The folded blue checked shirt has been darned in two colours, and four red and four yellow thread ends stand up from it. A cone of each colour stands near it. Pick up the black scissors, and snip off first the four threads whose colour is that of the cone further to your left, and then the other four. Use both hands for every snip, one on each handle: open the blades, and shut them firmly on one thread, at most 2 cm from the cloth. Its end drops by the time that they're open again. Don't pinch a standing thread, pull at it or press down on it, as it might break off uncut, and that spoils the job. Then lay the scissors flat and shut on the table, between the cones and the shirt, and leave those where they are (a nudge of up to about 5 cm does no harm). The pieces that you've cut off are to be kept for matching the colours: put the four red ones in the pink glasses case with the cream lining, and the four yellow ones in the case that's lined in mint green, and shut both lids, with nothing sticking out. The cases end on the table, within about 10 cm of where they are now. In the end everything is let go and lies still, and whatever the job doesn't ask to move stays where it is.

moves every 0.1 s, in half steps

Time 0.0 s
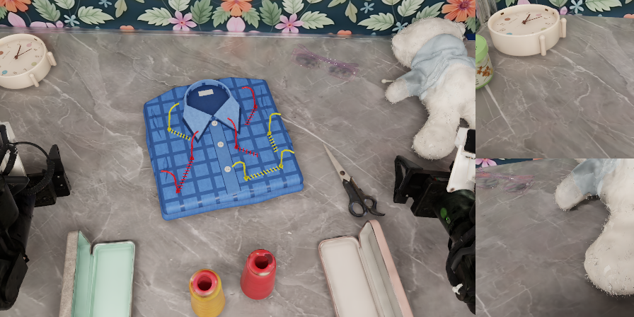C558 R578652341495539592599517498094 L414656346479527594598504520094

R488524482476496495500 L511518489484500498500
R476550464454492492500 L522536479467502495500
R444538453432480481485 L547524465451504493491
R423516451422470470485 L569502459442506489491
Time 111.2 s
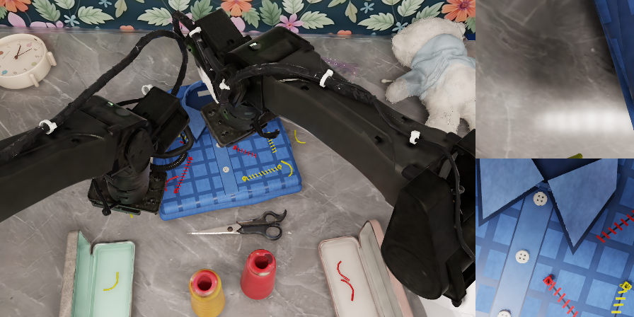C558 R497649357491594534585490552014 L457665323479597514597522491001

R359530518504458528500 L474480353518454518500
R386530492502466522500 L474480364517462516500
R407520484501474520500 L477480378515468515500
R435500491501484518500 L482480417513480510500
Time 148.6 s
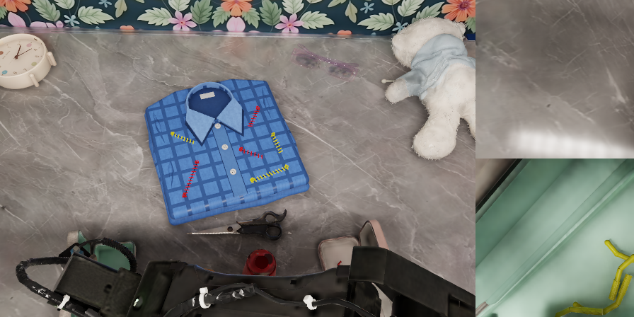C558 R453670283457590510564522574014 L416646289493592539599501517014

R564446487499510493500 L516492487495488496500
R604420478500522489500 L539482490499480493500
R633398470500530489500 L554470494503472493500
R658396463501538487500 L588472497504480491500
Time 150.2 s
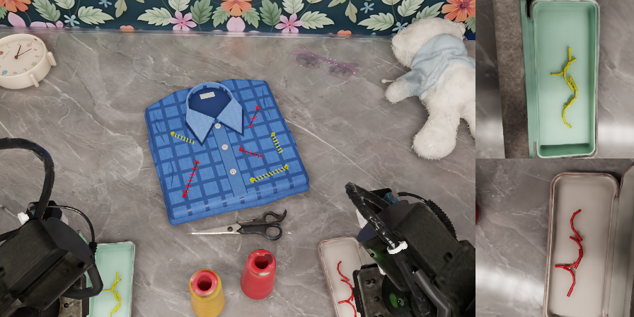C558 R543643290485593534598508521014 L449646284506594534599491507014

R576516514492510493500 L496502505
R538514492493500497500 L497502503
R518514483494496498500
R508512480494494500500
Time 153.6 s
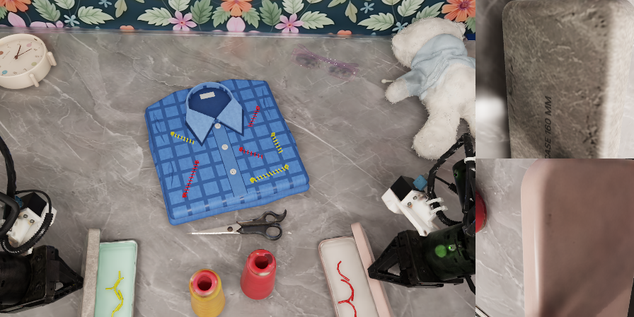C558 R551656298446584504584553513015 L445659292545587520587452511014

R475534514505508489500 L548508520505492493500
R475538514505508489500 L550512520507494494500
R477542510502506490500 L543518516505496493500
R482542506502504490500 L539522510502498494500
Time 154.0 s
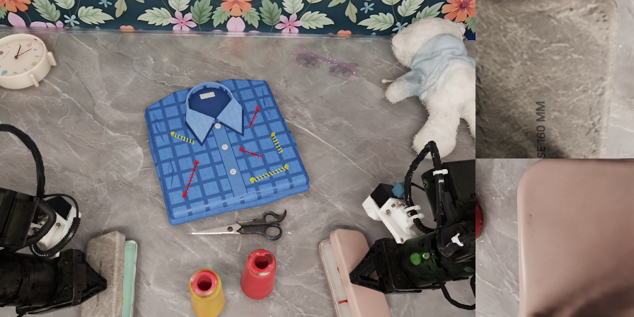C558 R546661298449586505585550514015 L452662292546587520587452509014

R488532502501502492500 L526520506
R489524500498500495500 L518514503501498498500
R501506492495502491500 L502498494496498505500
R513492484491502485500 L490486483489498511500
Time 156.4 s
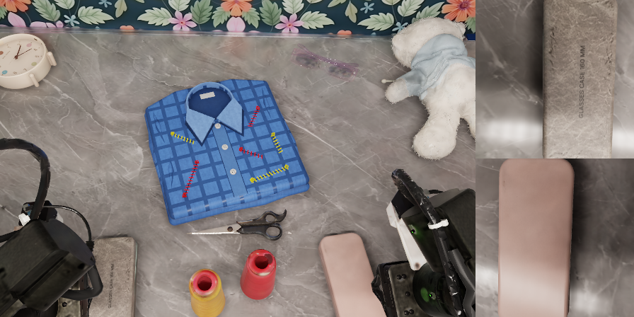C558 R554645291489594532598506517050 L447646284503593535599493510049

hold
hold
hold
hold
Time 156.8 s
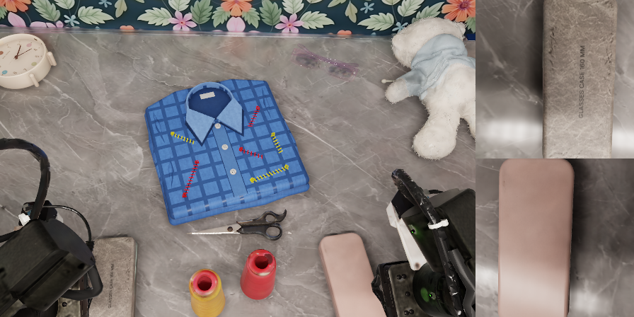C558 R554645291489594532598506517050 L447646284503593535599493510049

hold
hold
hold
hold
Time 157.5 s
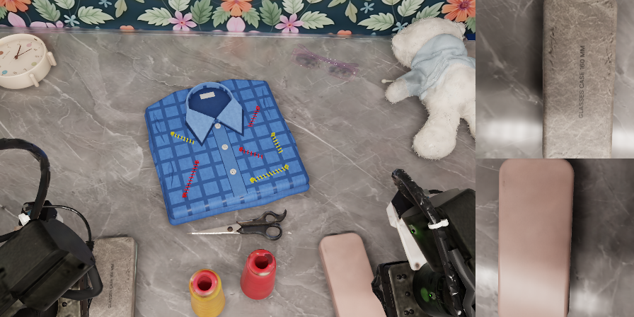C558 R554645291489594532598506517050 L447646284503593535599493510049

done
